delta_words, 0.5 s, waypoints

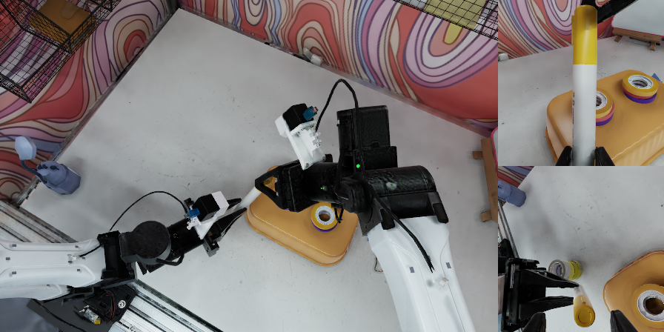R 35 523 182, -66 69 28, 73 51 45, 46. L -27 611 156, 84 19 51, 52 0 -85, 15. Camera 742, -1 93 37, 100 1 0

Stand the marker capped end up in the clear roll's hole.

R left 12 down 17 away 4 tipaway 1 cw 1 L up 1 tipaway 0 close 7
